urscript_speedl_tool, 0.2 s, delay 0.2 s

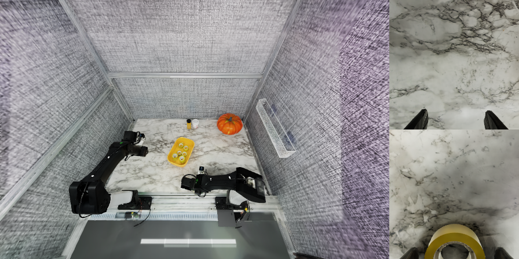R 38 859 231, 6 94 33, 99 -1 -16, 68. L -364 740 419, 6 91 40, 99 0 -14, 56. Camera 878, 0 76 65, 100 0 0

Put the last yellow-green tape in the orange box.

speedl(in_tool([0.001, -0.002, 0.001, 0.00, 0.00, 0.00]), a=5) # right
rq_move(67) # right
speedl(in_tool([0.000, 0.000, 0.000, 0.00, 0.00, 0.00]), a=5) # left
rq_move(103) # left
